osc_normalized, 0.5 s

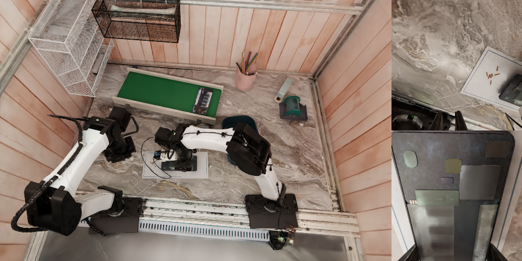R 176 35 27, -1 -2 -100, 100 -5 -1, 70. L 168 258 122, -1 0 -100, 37 -93 -1, 14. Camera -151 0 942, 46 -2 -89, -3 -100 0

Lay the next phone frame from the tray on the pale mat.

[-0.007, -0.007, -0.061, 0.000, 0.000, 0.000, -0.30, 0.000, 0.000, 0.000, 0.000, 0.000, 0.000, 0.72]
